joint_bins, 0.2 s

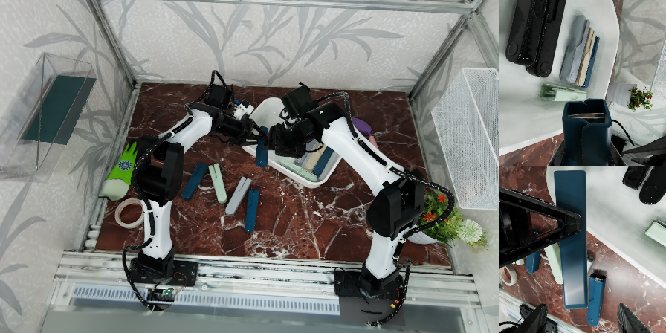R joints 35 111 104 -61 -19 41, 341 -6 181, 12 47 -87, -2 -88 -48, 55. L joints -17 118 91 -35 56 -32, 408 35 138, 0 -87 -50, 1 -50 87, 29. Camera -134 45 950, 47 2 -88, 6 -100 1

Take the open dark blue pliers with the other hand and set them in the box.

128 128 128 128 128 127 152 128 128 127 129 128 128 48
